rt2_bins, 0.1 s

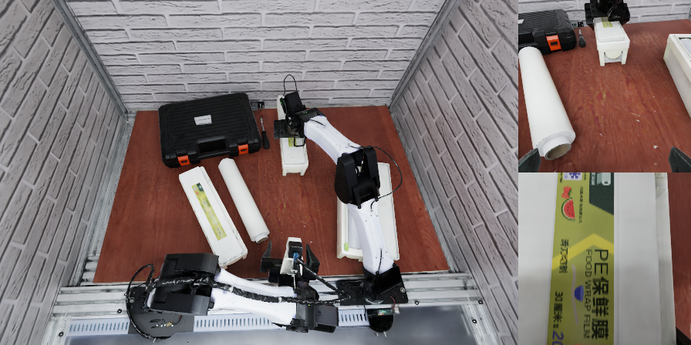R 573 -114 63, 54 -1 -84, 1 -100 2, 97. L 102 -54 140, 93 -10 -34, -11 -99 -2, 97. Camera -98 44 878, 51 -3 -86, -4 -100 1

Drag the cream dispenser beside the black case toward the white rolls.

0 128 128 128 128 128 128 0 128 128 128 128 128 128 1
